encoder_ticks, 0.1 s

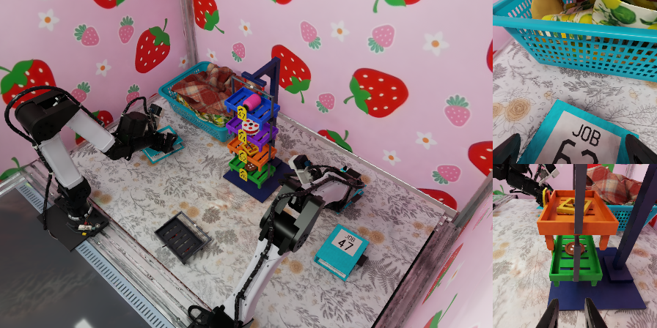R joints 0 135 104 -63 -75 -95, 441 -146 120, -1 97 -25, 100 1 1, 25. L joints -4 90 22 38 -15 -5, 370 331 63, 85 22 -48, 23 -97 -4, 95. Camera -173 -534 1025, 49 43 -76, 65 -76 -1
2047,3579,3229,1331,1192,970,25,2007,3071,2294,2484,1874,1986,95

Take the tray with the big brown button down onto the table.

2062,3592,3211,1411,1173,1034,26,2007,3071,2294,2484,1874,1986,95
